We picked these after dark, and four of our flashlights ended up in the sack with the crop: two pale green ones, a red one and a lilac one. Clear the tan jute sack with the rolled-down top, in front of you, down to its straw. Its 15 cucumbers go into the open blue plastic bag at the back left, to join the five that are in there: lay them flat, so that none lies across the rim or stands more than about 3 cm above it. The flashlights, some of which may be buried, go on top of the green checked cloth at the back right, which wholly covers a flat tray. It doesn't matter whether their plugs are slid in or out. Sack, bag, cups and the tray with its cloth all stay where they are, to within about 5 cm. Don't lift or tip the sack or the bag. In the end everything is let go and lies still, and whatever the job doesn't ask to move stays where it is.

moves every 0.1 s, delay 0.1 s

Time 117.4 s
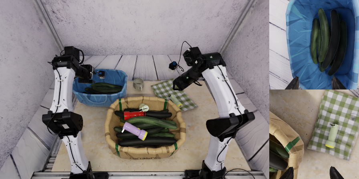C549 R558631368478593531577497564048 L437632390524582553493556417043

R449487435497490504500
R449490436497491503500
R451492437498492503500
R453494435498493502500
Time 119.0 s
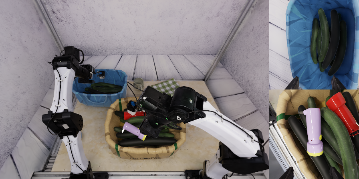C549 R510627307466593516548502588048 L437632390524582553493556417043

R499494503503502503500
R499494502503501503500
R499494501502501503500
R500496500
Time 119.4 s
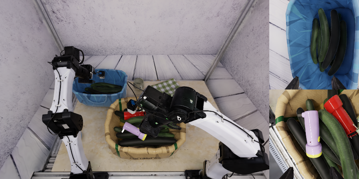C549 R509626308465592519549501587048 L437632390524582553493556417043

hold
hold
R500502499
hold
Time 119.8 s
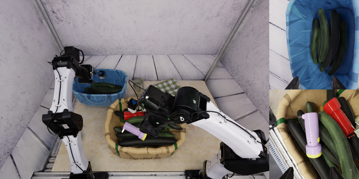C549 R509625308463591520550501587048 L437632390524582553493556417043

hold
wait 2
R496509502501498502500
R492517505502497504500
R483529509505495508500
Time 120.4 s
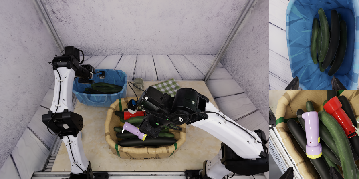C549 R510628308464591519549501587048 L437632390524582553493556417043

R472534515507492513500
R466533518507492514500
R462527520507493514500
R464517520506496512500
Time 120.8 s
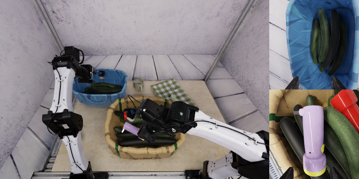C549 R506643309460590520545500589048 L437632390524582553493556417043

R469513517505497509500
R475511514503498507500
R480515512502498504500
R484518510
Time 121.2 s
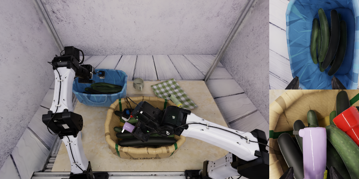C549 R499646312452585523544500590048 L437632390524582553493556417043

R487516509
R490512508
R493509506
R495508505
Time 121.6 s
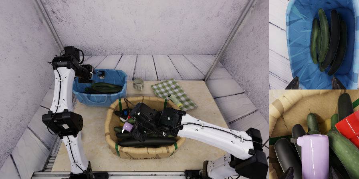C549 R496649314451584524543500590048 L437632390524582553493556417043

R496508505
R496508505
R496508504
R497507504
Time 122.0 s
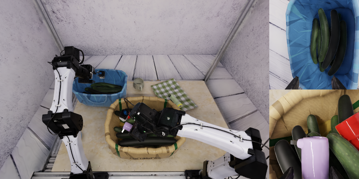C549 R496650314451584523543500590048 L437632390524582553493556417043

R498503502
hold
hold
hold
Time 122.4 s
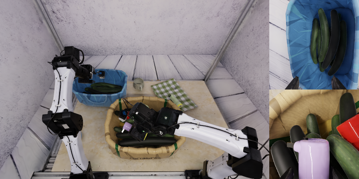C549 R495651315451584522542500591048 L437632390524582553493556417043

hold
R500499501500500500493
R500499501500500500493
R500499501500500500486
R500499500500500500486
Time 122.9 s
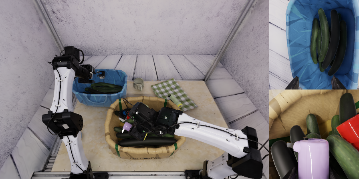C549 R495651315451584522542500591039 L437632390524582553493556417043

R500499500500500500486
R500499500500500500493
R500499500500500500493
R500492500500500500493
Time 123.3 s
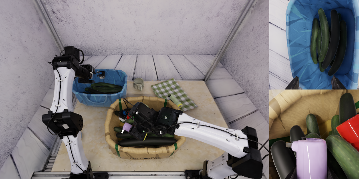C549 R495651315451584522542500591037 L437632390524582553493556417043

R500486500
R500475500
R502469499
R504465498
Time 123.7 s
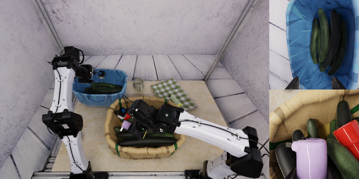C549 R494645316450583523542500591037 L437632390524582553493556417043

R507464496498500497490
R508473495498500496490
R509483495497500495490
R510497495497500494490
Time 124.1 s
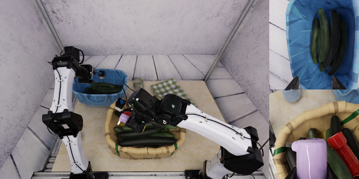C549 R493631316447581524542500591037 L437632390524582553493556417043

R509504495497500494490
R508507496498500495490
R505505497499500497490
R503502498
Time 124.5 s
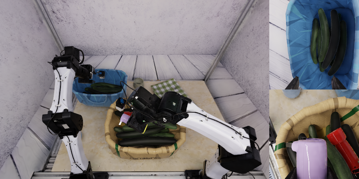C549 R494631315450584523542501591037 L437632390524582553493556417043

R502502498
R502501499
R502501499
hold
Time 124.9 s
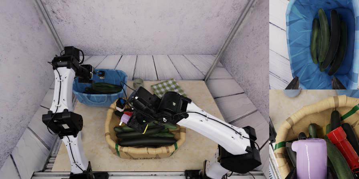C549 R495631315451584522542501591037 L437632390524582553493556417043

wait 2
R506500508500501500490
R511500517500503500490
R521500533500506500490
R528500544500508500490
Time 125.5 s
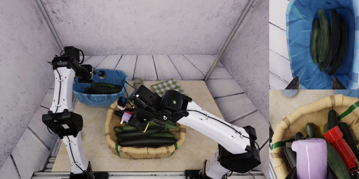C549 R496631319452584524544500590037 L437632390524582553493556417043

R535500555500509500490
R538499560501509501490
R538499563501509501490
R536499564501508501490
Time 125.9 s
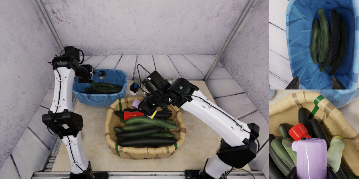C549 R509631338456584530556500583037 L437632390524582553493556417043

R533500565501508501490
R533500565500508501490
R534500564500508501490
R535500564500508501490
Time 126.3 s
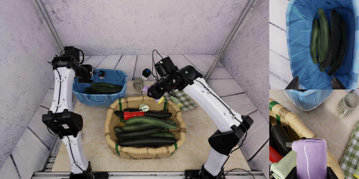C549 R522631361460584538567499574037 L437632390524582553493556417043

R536502563501508501490
R537503562502508502490
R536513560503509502490
R535521559504509503490
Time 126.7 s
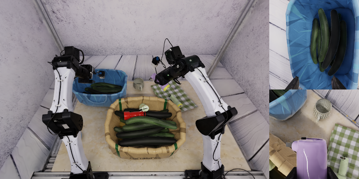C549 R535631385464581546576497565037 L437632390524582553493556417043

R532536556502509502490
R527543558501510502490
R522557555498510501490
R519565551496511500490
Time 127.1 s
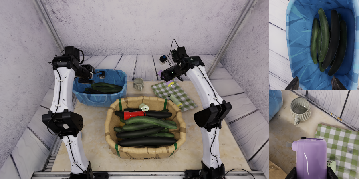C549 R548642401470582549583497555036 L437632390524582553493556417043

R519566546498512500490
R521562545502514501490
R522559543504515502490
R521557545506515502490
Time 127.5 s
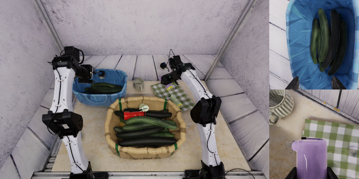C549 R554665413476586546588499547036 L437632390524582553493556417043

R516552540506511502490
R511548531505507502490
R506539521504505502490
R504531516504504501490
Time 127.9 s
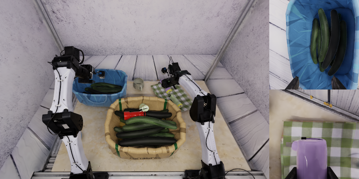C549 R558682421480585549592499540036 L437632390524582553493556417043

R503524513504503501490
R502522511504503501490
R502520509502503501490
R503519507502503501490
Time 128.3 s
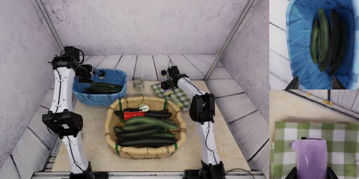C549 R558688423480583551592498539036 L437632390524582553493556417043

R503514507502503501490
R503511505
R503507505
R503506505
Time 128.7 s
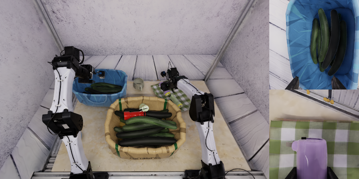C549 R558691424480583552592498539036 L437632390524582553493556417043

R503507503
R503507503
R503507502
R503506501
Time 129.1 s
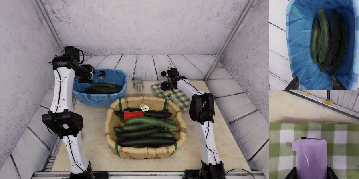C549 R558691424480582553593498538036 L437632390524582553493556417043

R502505501
R501503500
hold
hold
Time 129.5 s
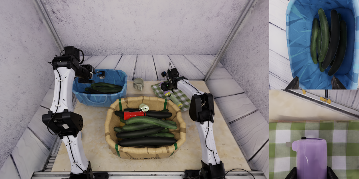C549 R559693425481582553593498536036 L437632390524582553493556417043

hold
hold
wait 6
R499498500500499500514
R499498500500499500512
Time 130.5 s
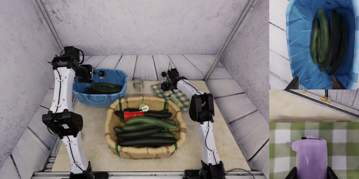C549 R559693425481583553593498536038 L437632390524582553493556417043

R499498500500499500508
hold
hold
hold
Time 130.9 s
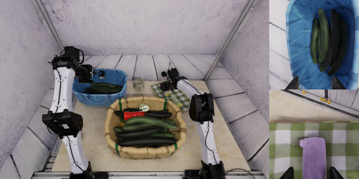C549 R559692425481582553593498536048 L437632390524582553493556417043

hold
hold
hold
hold
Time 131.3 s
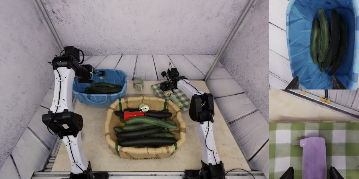C549 R559692425481583553593498536048 L437632390524582553493556417043

R500494498
R501487496
R501474491
R501460488
R496441480499502503500
R491424474498504505500
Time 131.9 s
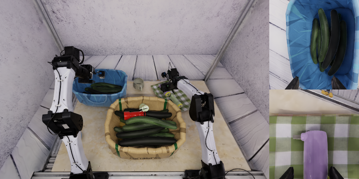C549 R560692422482585549593499537048 L437632390524582553493556417043

R485411466494508509500
R479408457489511513500
R473412446488512516500
R472422437486512519500
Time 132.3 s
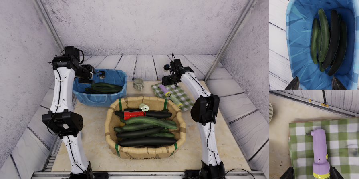C549 R557667417479584549595506530048 L437632390524582553493556417043

R474434431485512520500
R474430435488512522500
R472429432489512523500
R468429428488511523500
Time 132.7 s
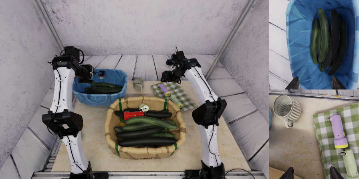C549 R550649401469585542595526518048 L437632390524582553493556417043

R464443420481511521500
R463460414475511520500
R464482411468512516500
R467495408464512513500
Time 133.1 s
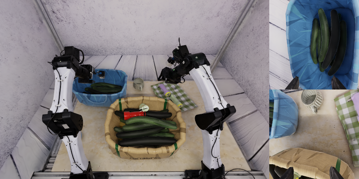C549 R540633380456584533589545504048 L437632390524582553493556417043

R472497418468512510500
R476499428471512507500
R483496445479511506500
R487495457486509506500
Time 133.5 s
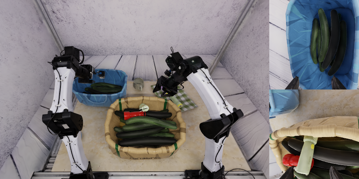C549 R530634357452587510585549481048 L437632390524582553493556417043

R494494471492507505500
R496490483497505504500
R497489491500503504500
R497491492500501503500
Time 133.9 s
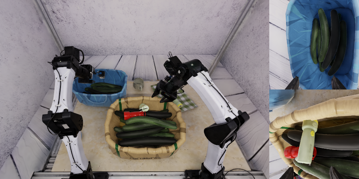C549 R529635350451587504583548471048 L437632390524582553493556417043

R498492492
R498492491
R499492492
R499494494
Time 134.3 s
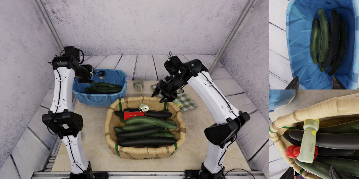C549 R528634350449586505582550471048 L437632390524582553493556417043

R500497497
hold
R500503500
R500503500
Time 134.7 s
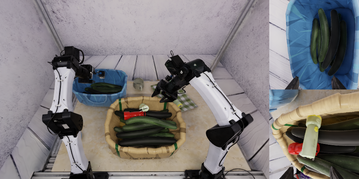C549 R528632348448585505581551471048 L437632390524582553493556417043

R500503500
hold
hold
hold
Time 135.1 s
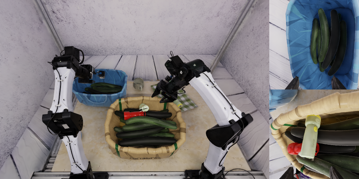C549 R528633348448586505581551471048 L437632390524582553493556417043

hold
R491503500499499498500
R483505501498498497500
R473515501496496495500
R470528502494497493500
R476540501491499490500
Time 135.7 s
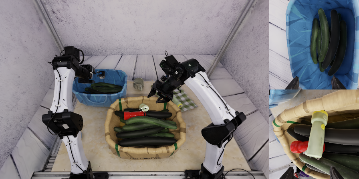C549 R521633347449586502583550474048 L437632390524582553493556417043

R482543501490501489500
R489538503492502490500
R492533503494502492500
R495527503496502494500
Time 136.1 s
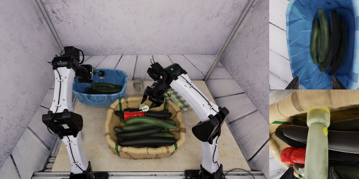C549 R515644346456590492587540472048 L437632390524582553493556417043

R495525503498502496500
R495522505499502497500
R496518505
R497508506
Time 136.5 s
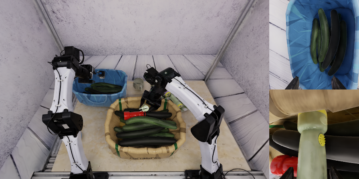C549 R513651345460591489588536470048 L437632390524582553493556417043

R499505505
R500501504
R501501503
R502500503
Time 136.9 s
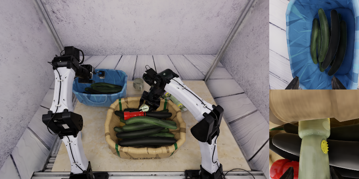C549 R512653346459591490588536469048 L437632390524582553493556417043

R502500502
R502500502
R502500501
hold
hold
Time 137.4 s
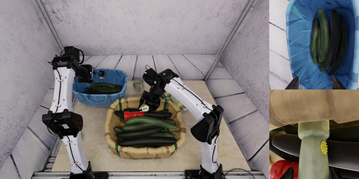C549 R512653346460591490588536469048 L437632390524582553493556417043

hold
R500499500500500500492
R500499500500500500492
R500499500500500500484
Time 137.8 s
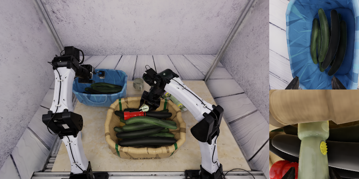C549 R512653346460591491588535469042 L437632390524582553493556417043

R500499500500500500484
R500499501500500500484
R499499501501500500492
R499499501501500500492
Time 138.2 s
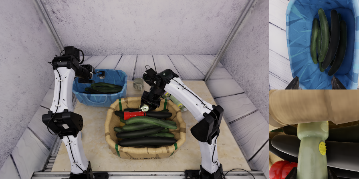C549 R512653346460591491588535469037 L437632390524582553493556417043

R499493501502500502492
R499486501503500503490
R499474501506500506490
R499464501508500508490
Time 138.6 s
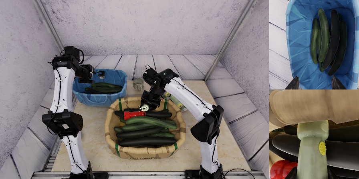C549 R512652347460591492588536470037 L437632390524582553493556417043

R500452499510500510490
R500441499512500513490
R500438500514499514490
R499438502515499515490
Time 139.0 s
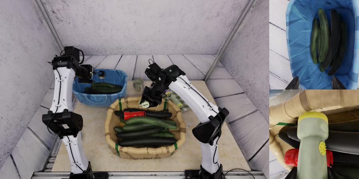C549 R512641346453588499585545472037 L437632390524582553493556417043

R500452500511499512490
R501466499507499509490
R501482498503499505490
R502489499501499504490
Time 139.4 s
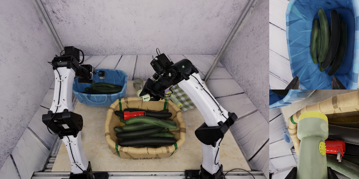C549 R511627347444582509580557479037 L437632390524582553493556417043

R502493500
R501494501
R501494501
R501494502
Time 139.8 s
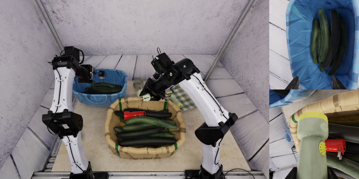C549 R511626346443582509579557479037 L437632390524582553493556417043

R501495502
R500495501
R499496500
R499496500
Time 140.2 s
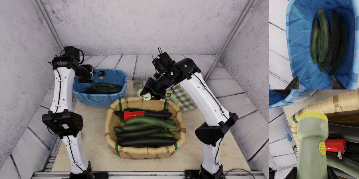C549 R511625347442581508578558478037 L437632390524582553493556417043

R499497500
R500497500
R500498500
hold
